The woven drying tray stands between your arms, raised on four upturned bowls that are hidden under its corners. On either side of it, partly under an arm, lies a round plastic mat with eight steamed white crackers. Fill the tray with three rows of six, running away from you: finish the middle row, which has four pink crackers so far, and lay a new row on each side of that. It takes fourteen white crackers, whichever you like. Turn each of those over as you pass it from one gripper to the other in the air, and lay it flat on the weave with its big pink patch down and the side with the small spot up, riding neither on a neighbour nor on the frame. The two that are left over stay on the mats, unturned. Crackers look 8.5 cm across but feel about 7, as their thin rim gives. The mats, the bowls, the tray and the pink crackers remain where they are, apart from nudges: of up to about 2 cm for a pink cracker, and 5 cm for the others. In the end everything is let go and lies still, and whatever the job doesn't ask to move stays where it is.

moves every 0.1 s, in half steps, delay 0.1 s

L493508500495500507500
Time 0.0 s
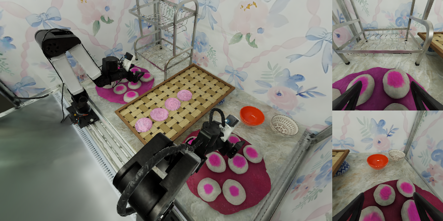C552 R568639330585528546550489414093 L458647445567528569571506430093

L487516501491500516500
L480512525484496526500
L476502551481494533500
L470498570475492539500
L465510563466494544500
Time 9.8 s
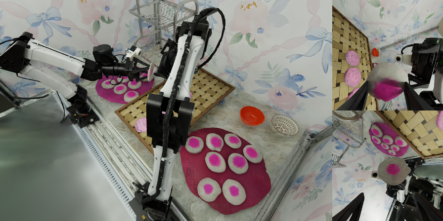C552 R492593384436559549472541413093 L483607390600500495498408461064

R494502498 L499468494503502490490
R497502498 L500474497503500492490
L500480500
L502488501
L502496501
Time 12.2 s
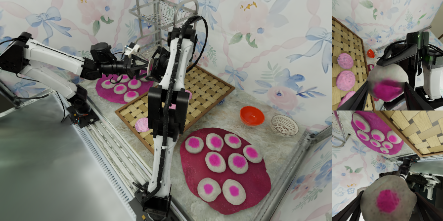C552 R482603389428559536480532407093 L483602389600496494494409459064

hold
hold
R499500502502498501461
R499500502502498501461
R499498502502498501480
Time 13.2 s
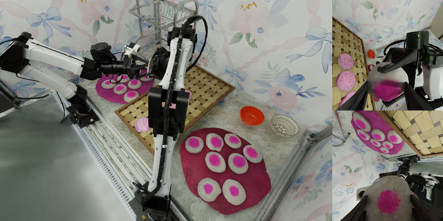C552 R482604390427559536481533407070 L483603389600496494494409459064

hold
hold
R500496497 L500496497
R500494497 L500494497
R500494497 L500494500
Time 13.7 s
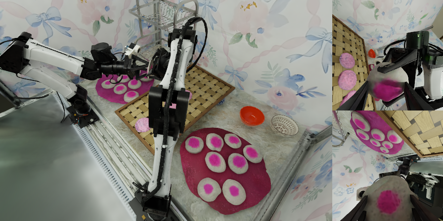C552 R482604390427558535481532407070 L483603389600498494495409459064

R500494497 L500492500
R500494497 L500492500
R500494497 L500492500
R500494497 L500494500
R500494497 L500494500
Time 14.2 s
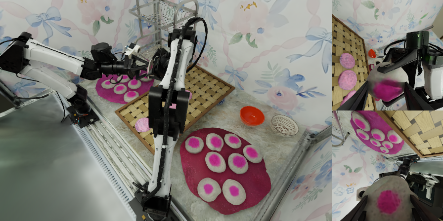C552 R482604390427558535481532407070 L483603389600497494495409459064

R500494497 L500494500
R500496497
hold
hold
hold
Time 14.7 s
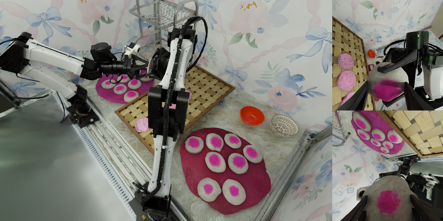C552 R482604389427558536481533408070 L483603389600496494494409459064

hold
R506498499 L495500504500500500529
R511496498501500498490 L489502505502498501528
R556490501518504478490 L474540536514486518519
R600484505537506458490 L462584566528472537500
R627494505545506441490 L463614589538466557500
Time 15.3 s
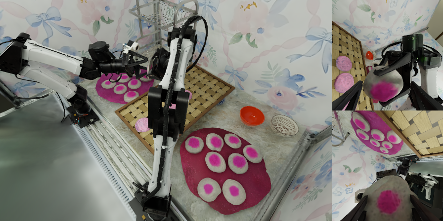C552 R484603388430561537483537409070 L480599393600494499494411454091

R643506506547504431490 L471638592541466573500
R636522513543498423490 L477644587538474584500
R629538519538494419490 L475628583539480587500
R627544522532490417490 L468620576536488590500
R629540523529490415490 L458622566534492593500
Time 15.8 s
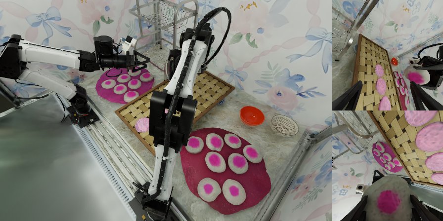C552 R505606387456573552504559420070 L478612412594525522533429438091

R633534524527488411490 L448626556529500597500
R634532522522488410490 L438626549525504599500
R633530524518486410490 L427622541519510600500
R636532526514486409490 L420618533515516599500
R639534526508484410490 L409614524508520599500
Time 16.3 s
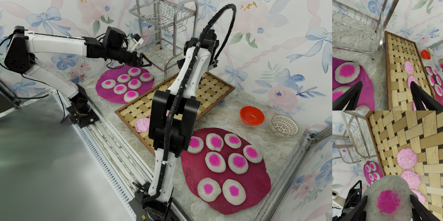C552 R523615388487582556541556428070 L473623425574560531560463429091

R640534524504484409490 L405610516503524598500
R642538525496484409490 L398608506495528597500
R641550527491486410490 L392604499490530596500
R640570531482486416490 L390602495484530592500
R640594531474488423490 L391598491477528587500
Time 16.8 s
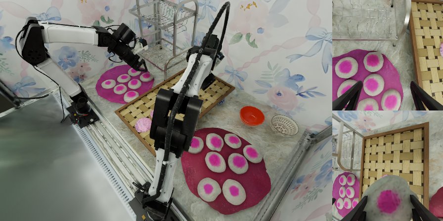C552 R540621391519581556572527436070 L464636433543586527561495421091

R624612530472496443490 L407586490474520570500
R605612526475500463490 L424574490475512556500
R586568527489506475490 L434562480477508543500
R578520531502508480490 L440554474480506535500
R567488530508508481490 L445542470482506529500
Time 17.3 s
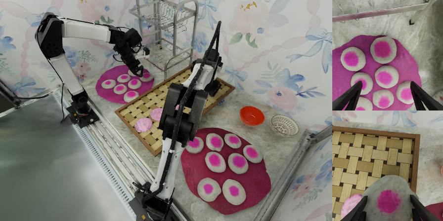C552 R553640394532584544578502438070 L458646436522596519557503418091

R556480525510508485490 L449534471484504526500
R547498517507508487490 L450530470485504524500
R540514509501508491490 L453528469484504523500
R539518508500508493490 L453528469484504523500
R538518505500508493490 L453528469484504523500
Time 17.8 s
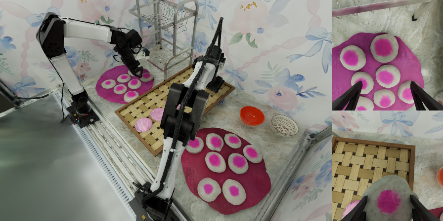C552 R555635397536580548578502438070 L456647436520596518556503417091

R533516506500508493490 L458526470486502520500
R524508505501504496490 L465520473488502516500
R511498505 L474516479491502513500
R504494505 L480512483493500510500
R500494503 L487510491495500507500
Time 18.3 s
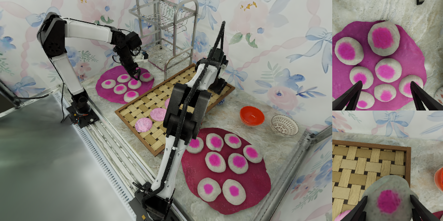C552 R560638397539579547576500435070 L452649433514598513555503416091

L493506495
hold
hold
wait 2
R514504518503502500490 L503514500500500503500
R530508534504504498490 L504528498499500509500
